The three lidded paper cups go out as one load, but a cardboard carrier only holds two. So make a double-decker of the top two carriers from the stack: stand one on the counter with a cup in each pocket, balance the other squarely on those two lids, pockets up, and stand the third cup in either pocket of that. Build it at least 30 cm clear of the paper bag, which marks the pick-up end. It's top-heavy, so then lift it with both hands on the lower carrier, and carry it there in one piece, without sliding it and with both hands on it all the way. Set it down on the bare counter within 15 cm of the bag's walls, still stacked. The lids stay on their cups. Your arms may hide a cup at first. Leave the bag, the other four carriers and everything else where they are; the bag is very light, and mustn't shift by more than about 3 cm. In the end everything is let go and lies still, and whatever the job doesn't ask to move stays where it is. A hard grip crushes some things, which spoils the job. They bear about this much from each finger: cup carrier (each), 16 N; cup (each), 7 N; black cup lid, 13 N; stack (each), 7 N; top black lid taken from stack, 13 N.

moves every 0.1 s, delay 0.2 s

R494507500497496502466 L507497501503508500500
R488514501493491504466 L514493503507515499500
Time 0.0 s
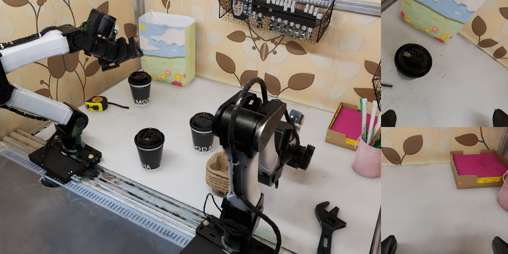C535 R580663468556525579581504441092 L452631542542556571587452486092

R484516500491487506481 L513495511511520500500
R481514500490483506500 L510497520514522501500
R482506499491481505500 L502503527516521503500
R483501500491479504500 L499507531517521504500
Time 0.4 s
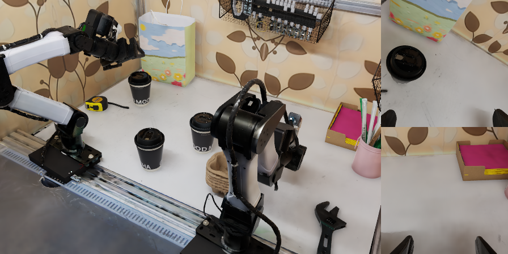C535 R577667467549534581585505447058 L452632545549553569585454475092

R485497502493481503500 L500505525516520503500
R484495501493479503500 L498507523518521504500
R483496499492477503500 L496509521520523504500
R486495499494481502500 L498505514518519503500
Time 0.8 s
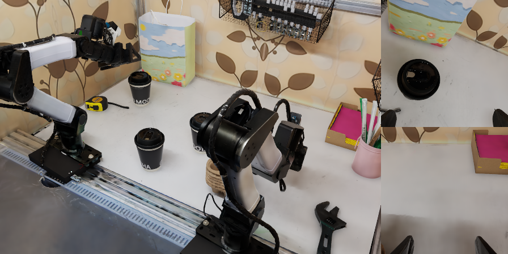C535 R574667466535541584591505460058 L449639554555551566583461461092

R484493499493480502500 L499506508519521504500
R482494498492478502500 L499505504522523504500
R484491496491476501500 L494514504523524505500
R484490495491474501500 L492520502523524505500
